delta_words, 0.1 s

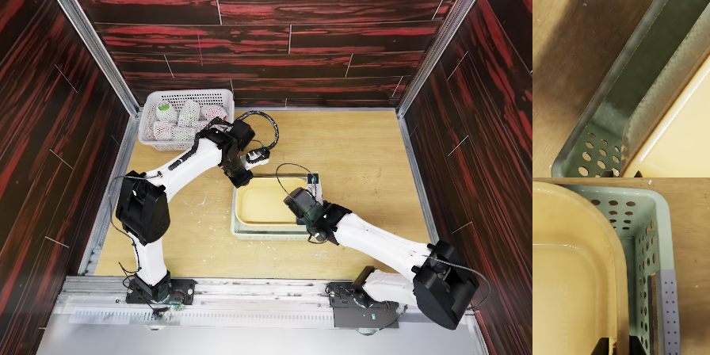R 128 811 346, 7 79 61, 100 -6 -3, 9. L -85 802 432, 19 98 5, 54 -6 -84, 8. Camera 916, -2 87 49, 100 2 0

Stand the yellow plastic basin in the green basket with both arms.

R right 2 down 25 away 1 tipright 1 close 7 L right 4 down 27 away 2 tipright 1 close 7
